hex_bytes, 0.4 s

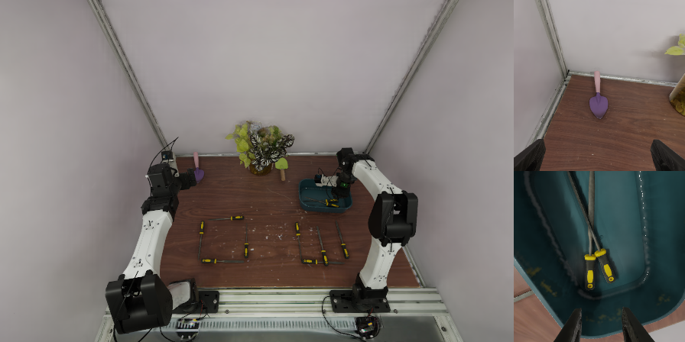R 349 793 534, 2 99 11, 36 -11 93, 37. L -318 622 525, -13 44 89, 99 -1 15, 93. Camera 897, -1 76 65, 100 2 0

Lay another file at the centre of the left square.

7F88BF83581B8156F796A800800800800800800000
